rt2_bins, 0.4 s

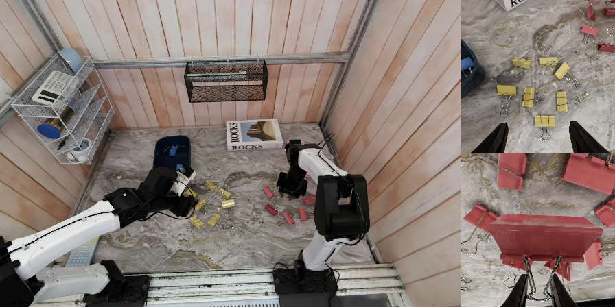R 277 -289 76, -7 9 -99, -41 -91 -5, 23. L 242 70 169, 50 -44 -75, -63 -77 3, 62. Camera -142 -72 857, 64 -1 -77, -4 -100 -2

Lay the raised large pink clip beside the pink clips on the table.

0 128 128 128 127 128 129 251 128 128 128 128 128 127 77
